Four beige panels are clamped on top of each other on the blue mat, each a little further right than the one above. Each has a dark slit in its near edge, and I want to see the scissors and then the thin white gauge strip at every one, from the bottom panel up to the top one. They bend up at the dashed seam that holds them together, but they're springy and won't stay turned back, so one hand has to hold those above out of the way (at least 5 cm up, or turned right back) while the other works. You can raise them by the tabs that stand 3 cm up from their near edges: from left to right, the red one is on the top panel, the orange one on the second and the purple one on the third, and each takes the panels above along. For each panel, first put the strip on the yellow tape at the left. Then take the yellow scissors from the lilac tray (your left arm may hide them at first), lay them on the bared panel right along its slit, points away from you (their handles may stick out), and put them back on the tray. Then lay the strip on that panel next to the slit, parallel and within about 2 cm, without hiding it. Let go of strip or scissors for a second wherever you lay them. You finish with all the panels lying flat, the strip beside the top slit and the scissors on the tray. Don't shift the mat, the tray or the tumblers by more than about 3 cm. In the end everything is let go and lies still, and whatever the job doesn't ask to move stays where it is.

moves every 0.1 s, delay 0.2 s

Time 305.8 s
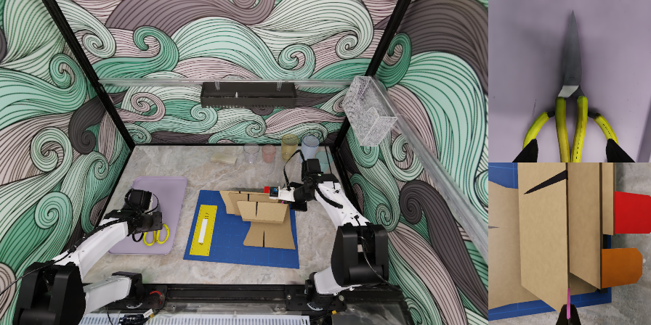C550 R538692359460588525506476597002 L407708342492592538598501519052

R500493525508499500499 L502499501
R500493524508499500499
R499493522508499500499
R499491520508499500499
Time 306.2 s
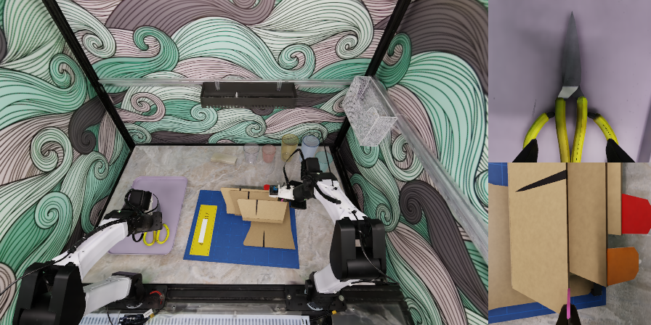C550 R538693362460588526506475597002 L407708343492592539598501519052

R499490518507499500499
R500490517507499500499
R499489516507499500499
R499489516507499500499
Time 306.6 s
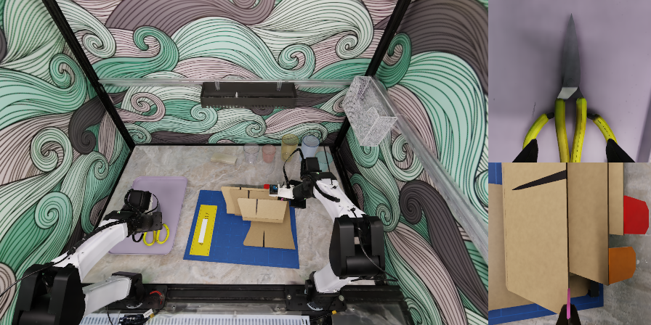C550 R538694363460588526506474596002 L407708343492591540598501519052

R499489515507499500499
R500490514507499500499
R499493511506499500499
R499495507504499501499
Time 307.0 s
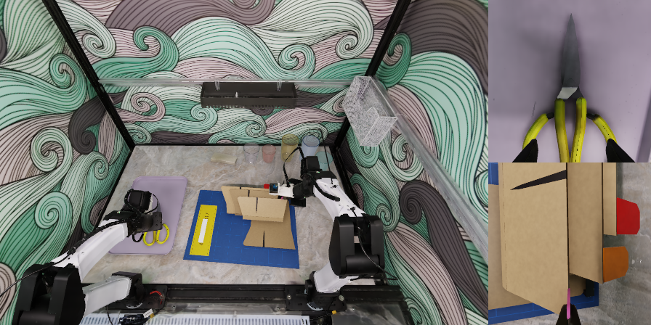C550 R539693365461588528506472596002 L407708343492591540598500519052

R499497504
R499498501
hold
R498500498
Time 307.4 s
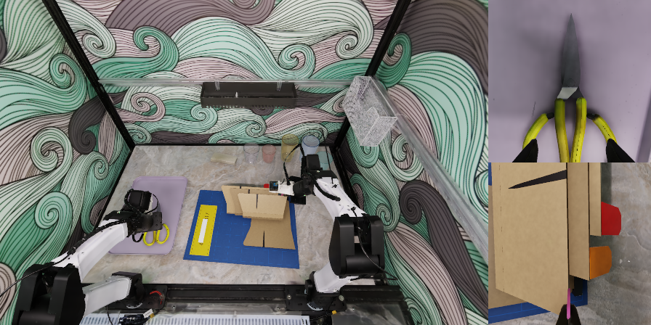C550 R539692367461586532506468595002 L407708343492591540598500519052

R498500498
R498500498
R498500498
R498501497
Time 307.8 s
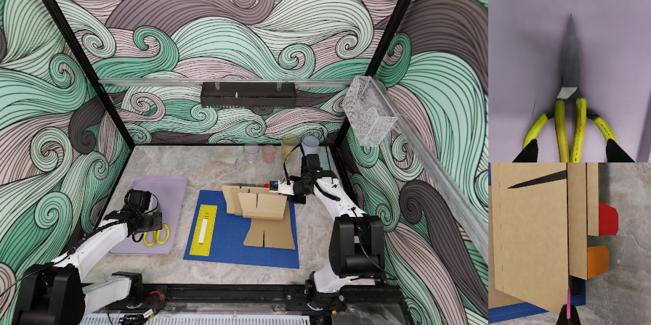C550 R539691368461586532506467594001 L407708343492591540598500519052

R498501497
R499501497
R499501498
R499501498
R498501497
R498501497
R498501498
R499501498
R499501498
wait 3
